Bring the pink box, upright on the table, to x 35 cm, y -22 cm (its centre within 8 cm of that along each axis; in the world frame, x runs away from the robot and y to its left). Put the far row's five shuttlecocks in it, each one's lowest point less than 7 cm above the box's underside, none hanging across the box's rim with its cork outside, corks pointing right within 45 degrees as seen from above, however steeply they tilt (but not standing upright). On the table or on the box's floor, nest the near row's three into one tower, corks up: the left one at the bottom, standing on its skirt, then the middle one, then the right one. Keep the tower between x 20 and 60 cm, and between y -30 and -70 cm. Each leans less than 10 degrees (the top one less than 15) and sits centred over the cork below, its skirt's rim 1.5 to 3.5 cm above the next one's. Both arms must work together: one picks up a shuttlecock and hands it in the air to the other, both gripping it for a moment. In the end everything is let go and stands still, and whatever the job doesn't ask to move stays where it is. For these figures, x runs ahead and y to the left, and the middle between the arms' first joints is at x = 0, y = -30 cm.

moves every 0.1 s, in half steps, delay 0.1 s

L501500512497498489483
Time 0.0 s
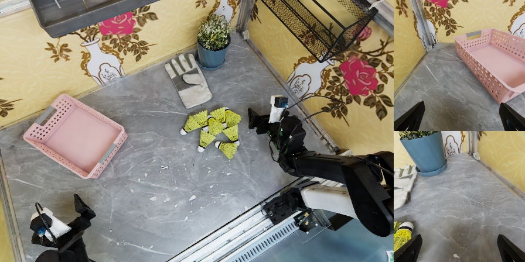C570 R564673335478538590598512518092 L401661249443527578582507557093

L499500524492496476483
L497494553484488453460
L495486574474480437468
L498498580462468426478
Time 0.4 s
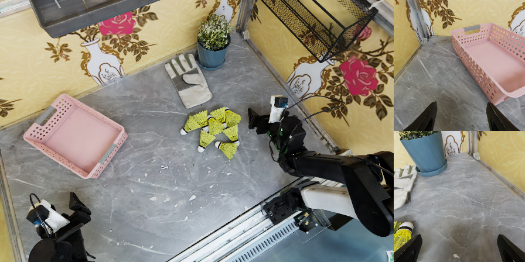C570 R564673335478538590598512518092 L401659255447537576582499558054

L502532569448458418494
L507560551436448424500
L510562537432444431500
L510550512442450451500
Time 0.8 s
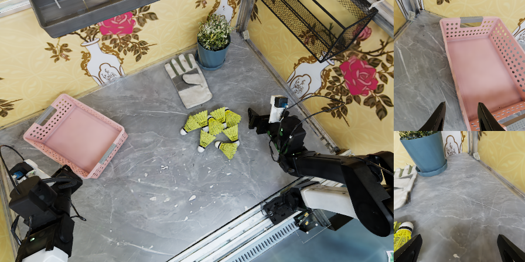C570 R564673335478538590598512518092 L400656274455566559569484571041

L509538491452458466500
L508530468466470480500
L505520469476480490500
L502512474487488495500
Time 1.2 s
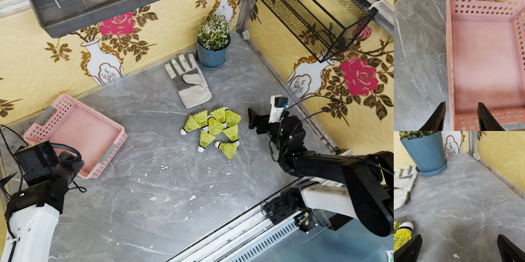C570 R564673335478538590598512518092 L401661278459584537553489584041

L498504486492492498500
L498500495496496500500
L497498496
L496496500
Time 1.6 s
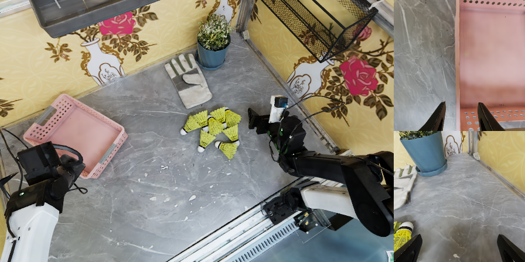C570 R564673335478538590598512518092 L401662275460586532550491586041

L497496501
hold
hold
hold
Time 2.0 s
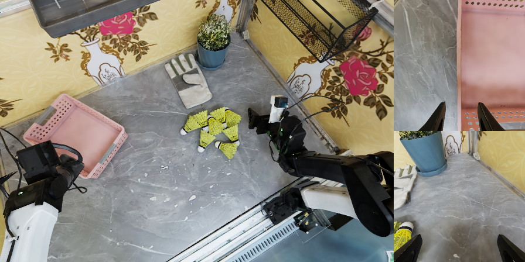C570 R564673335478538590598512518092 L401661275459586531549492587041

hold
L495514504500498500500
L491526509
L484548514
L477562517504496502500
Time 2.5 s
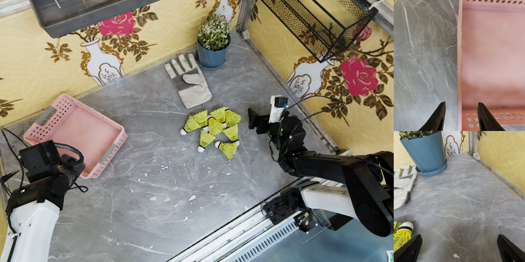C570 R564673335478538590598512518092 L401664275460586530549493587041

L477556513
L483546507
L486524504
L488510501
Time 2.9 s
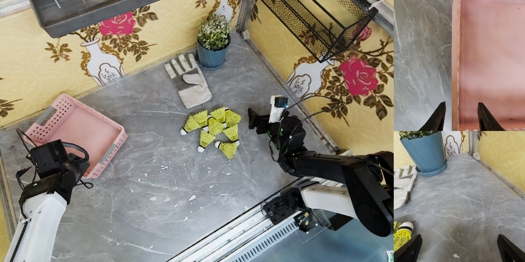C570 R564673335478538590598512518092 L399672278459586530549493587041

L488508496
L490510493
L491512491500498500495
L492512489498498499495
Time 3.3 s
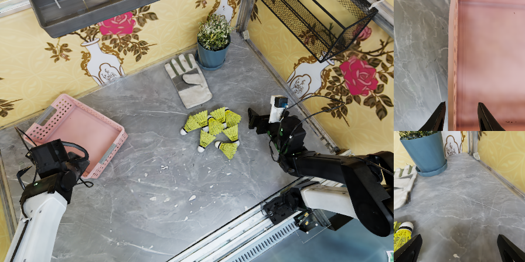C570 R564673335478538590598512518092 L399671279459586531549492587040

L494510490498498499490
L497506494500500500490
L499504497500500500490
L500502500500500500490
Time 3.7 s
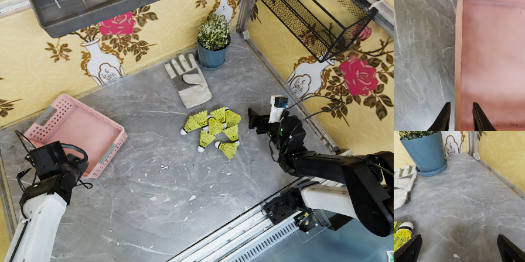C570 R564673335478538590598512518092 L398673278459586530548492587028

L499496502500500500490
L499496502500500500490
L499496502500500500491
L499496502500500500493
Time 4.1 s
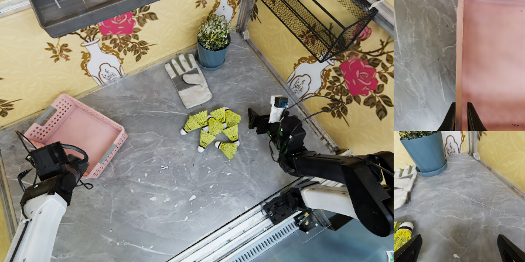C570 R564673335478538590598512518092 L398673277459586530548492587013

L499496502500500500495
L501496503500500500495
L501496503500500500495
L501496503500502500495
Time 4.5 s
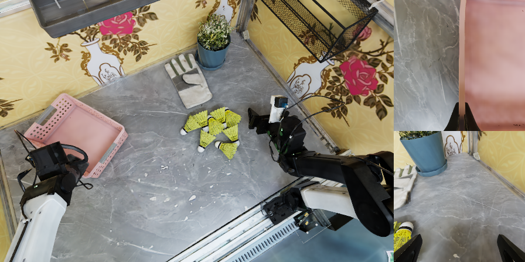C570 R564673335478538590598512518092 L398673277459586530548492588006

L501496503
L510496498500504500505
L518494491500506500500
L543492478500516500500
L566492460500524500500
L564490459500524500500
L574490462503530499500
L578490467503532499500
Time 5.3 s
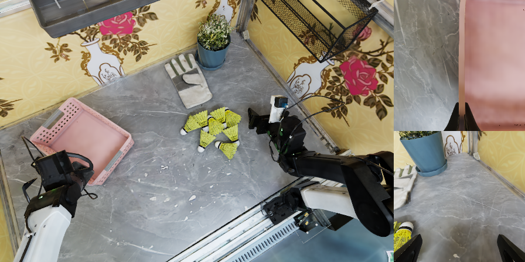C570 R564673335478538590598512518092 L404673272460586531553494584006

L584490460504534500500
L588490461504536500500
L588490461504538500500
L583490462505536498500
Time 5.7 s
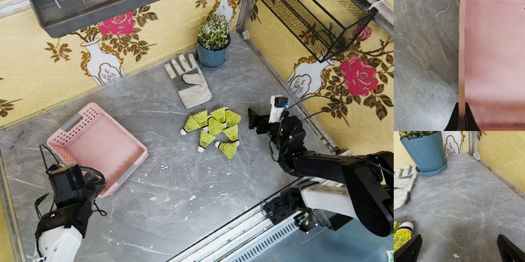C570 R564673335478538590598512518092 L415673264465587536564494576006

L585492463507536499500
L583494462505534498500
L580494463505532498500
L559494474505526498500
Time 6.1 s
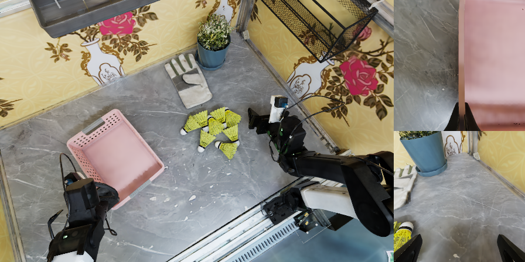C570 R564673335478538590598512518092 L427672257471586541576494565006

L551498477505522498500
L544500480504518497500
L544500480504518497500
L542500481504518497500
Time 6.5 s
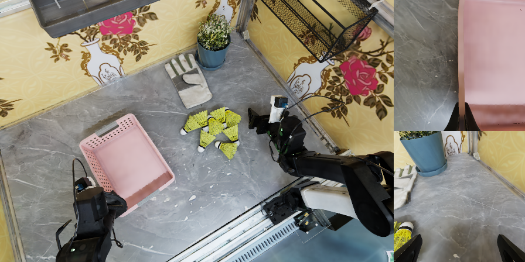C570 R564673335478538590598512518092 L434672254475586544581494558006

L534502482504514497500
L532504483504514497500
L527502487504512497500
L527504487504512497500
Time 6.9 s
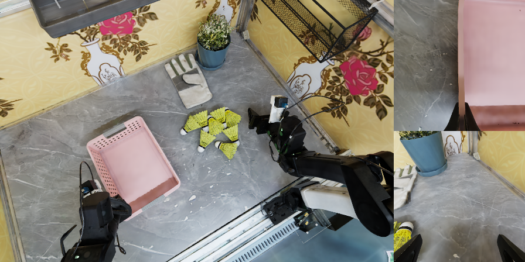C570 R564673335478538590598512518092 L437672252478586546584493554006

L527504487504512497500
L528506485502512496500
L524504488501510498500
L518504491501508498500
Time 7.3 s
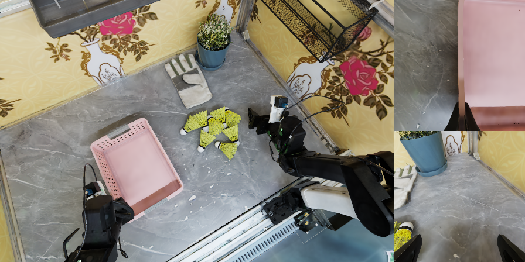C570 R564673335478538590598512518092 L439672251479586547586493551006

L515504492501506498500
L512504490501506498500
L512504490501506498525
L512504490501506498525
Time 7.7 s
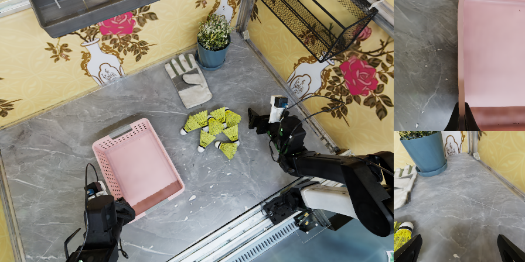C570 R564673335478538590598512518092 L440672251479586547586493550010

L510504494501504498516
L507506495
L504504497
hold
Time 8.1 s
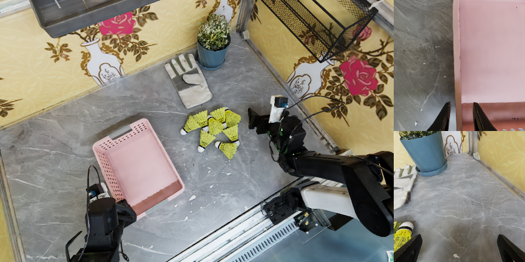C570 R564673335478538590598512518092 L441672250481586547587493549029

hold
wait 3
R500482500 L499482502
R500464500 L499466502
R499428502493498496500 L493426487506506501500
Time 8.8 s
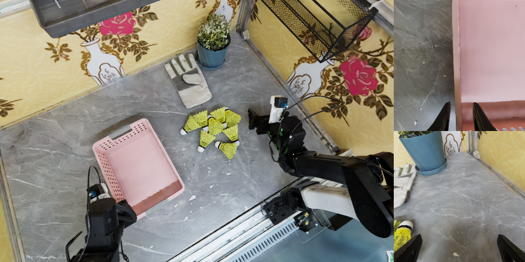C570 R564673334479539590598512518092 L442672249481586547587492548029

R497400505484496492500 L487392477512510504500
R489420499457486479494 L472384438519512512500
R481470481427476466494 L457402401520512517500
R465540459402462455486 L449440369515504524500
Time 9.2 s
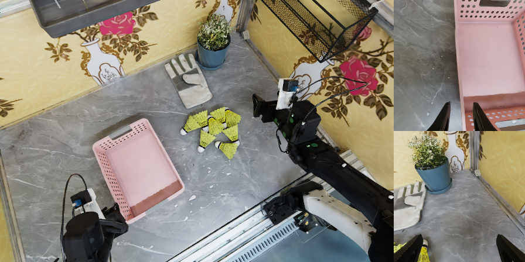C570 R562650339477538589597511521088 L439655245480578559589489544029

R453578439389452453489 L451472357508498527500
R444586426388446455491 L467502383498496521500
R440572421390442460500 L479512415492496516500
R443556420395444468500 L496518455489504508500
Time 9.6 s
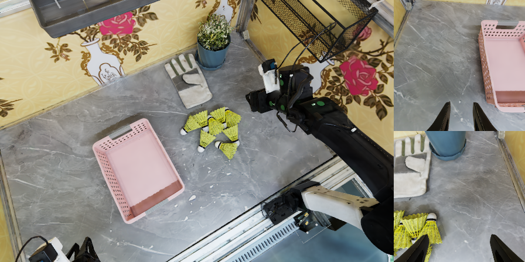C570 R554654339474578556593504537074 L429645225465565567587496550029

R447550420398446471500 L504516480490506502500
R453550417399450477500 L505512494494506499500
R458546417402452480500 L505508498
R473532423420464485500 L503504499
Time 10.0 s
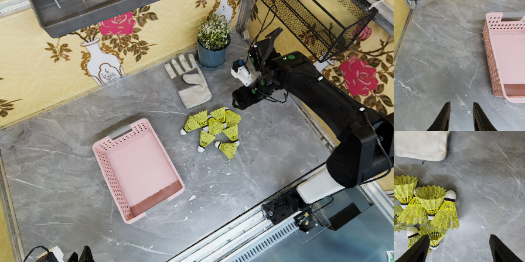C570 R543662336478597509582513555073 L429647221464567565587500549029

R486516427435472491500
R499498434455482495500
R502488449471490499500
R503488461480494499500
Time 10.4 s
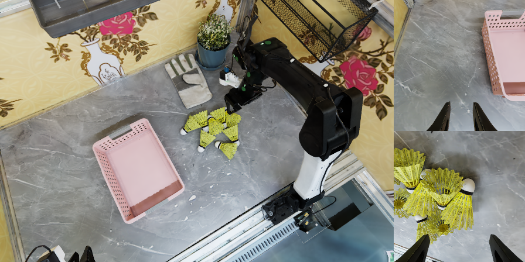C570 R540667331484597481576524560073 L430647221465567565588500548029

R500490470485494499500
R499492477488494501500
R498494478488496501500
R499498481491496500500
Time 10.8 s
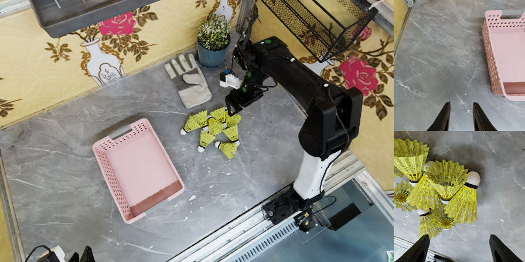C570 R540666329484596477576526560073 L430647221465567565588500548029

R500498487494498499500
R499498493
hold
hold
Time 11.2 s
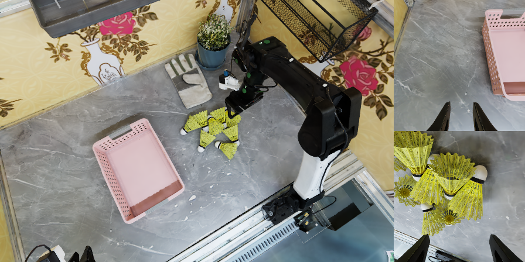C570 R540666327485595474575528560073 L430648221465568565588500548029

hold
hold
R494504515495504518500
R490506528489506535500
R490528536493504530500
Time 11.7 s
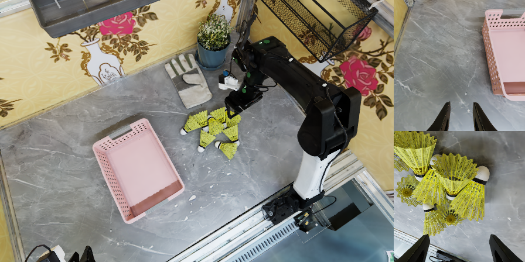C570 R539666327482594472574532559073 L430648221465568565588500548029

R499548536501504519500
R491562518506500510500
R482572500506498505500
R481568492503498504500
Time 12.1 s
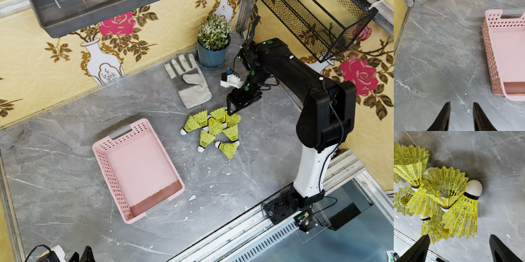C570 R540672331473592470573540556073 L430648221465568565588500548029

R481560490
R486546493502502501500
R491538491500504500500
R494524495
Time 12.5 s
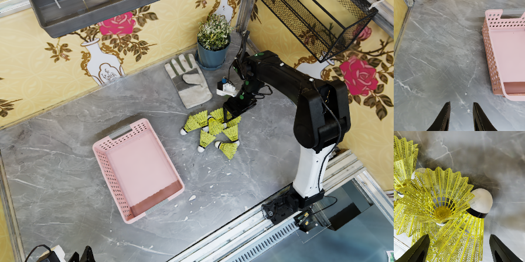C570 R537681328473591469571540558073 L430648221465568565588500548029

R498516495498506499500
R500512496498506499495
R500510496498504499495
R500510496498504499494
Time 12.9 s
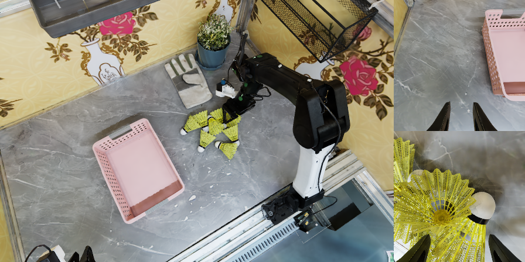C570 R537682328473591470571540558070 L430648221465568565588500548029

R500510496498504499494
R500510496497504501494
R500508496497504501494
R500504500500502500494
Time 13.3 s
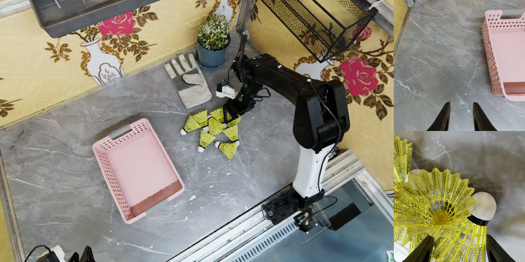C570 R537683327473591469571540557062 L430647221465567565588500548029

R500502500500502500494
R502502501500500500494
R502502501500500500495
R502502501500500500507
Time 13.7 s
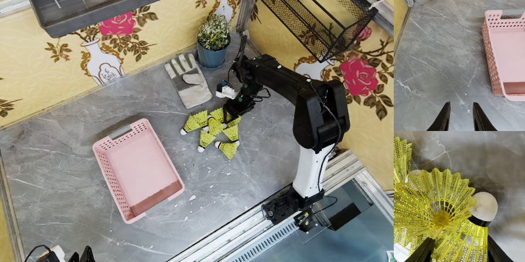C570 R537683327472591469572541556059 L430647221465567565588500548029

R504486505
R508468511
R499418506
R488370501504500500500
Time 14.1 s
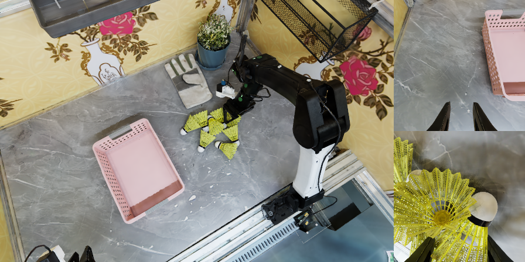C570 R536681327472591469572541556060 L430647221465567565588500548029

R480360487504500500500
R476366469504500502500
R483400464
R494432472
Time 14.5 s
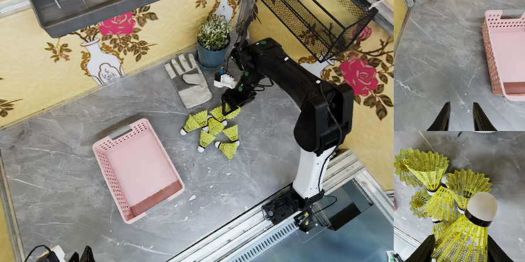C570 R533667328472592471571540558060 L430647221465567565588500548029

R504456484
R504464493
R502466496
R501466498
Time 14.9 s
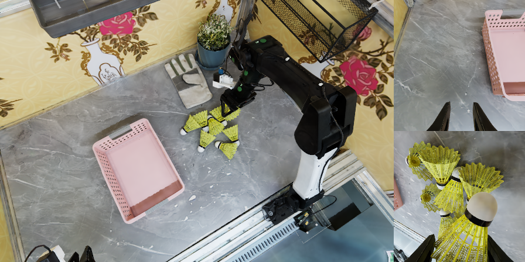C570 R532664326473591469572541557060 L430647221465567565588500548029

R501468498505500503500
R500474500505500503500
R500484500
R500496500
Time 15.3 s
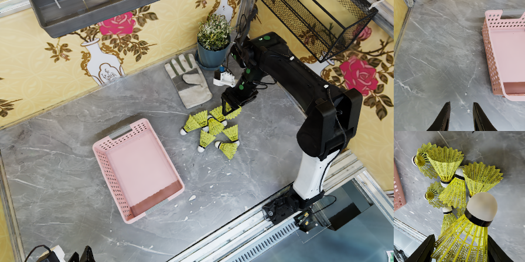C570 R532660326472592471571540558060 L430647221465567565588500548029

hold
R500504500
R500504500
R500504500
R500504500
R500504500
R500504500
R500504500
R500504500
R500504500
R500504500
R500504500
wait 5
R482498495502502496500
R465494489504504493500
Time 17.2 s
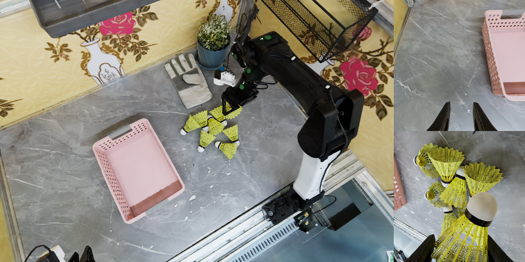C570 R532659326471592472571540557060 L430647221465567565588500548029

R425486474507512488500
R391476463511518483500
R367468462518528482500
R360466465522538484500
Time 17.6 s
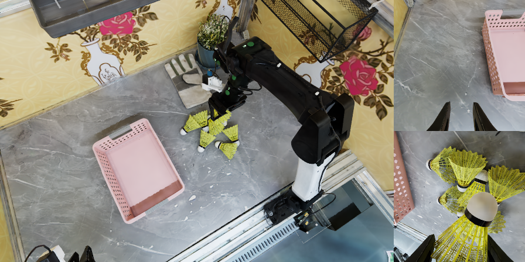C570 R519657319475593474574536557060 L430647221465567565588500548029

R360478470520550488500
R360490474518558491500
R356502477517564498500
R354506477516568504500
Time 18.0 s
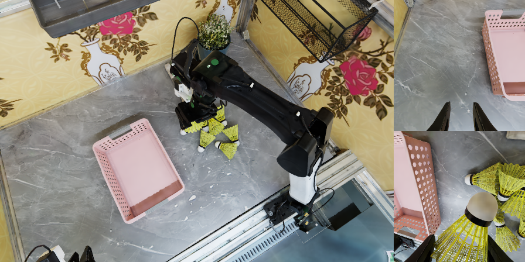C570 R495652308475596485584529547060 L430647221465567565588500548029

R348506479515572515500
R343502481514574521500
R339504483511578531500
R332504484507580538500
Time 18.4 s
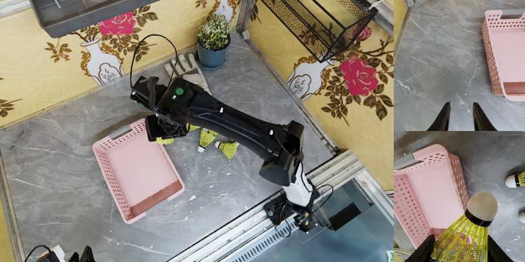C570 R472652298467594497592532523060 L430647221465567565588500548029

R333508482500582547500
R325504485497582557500
R334512490490584558500
R339522492484586557500
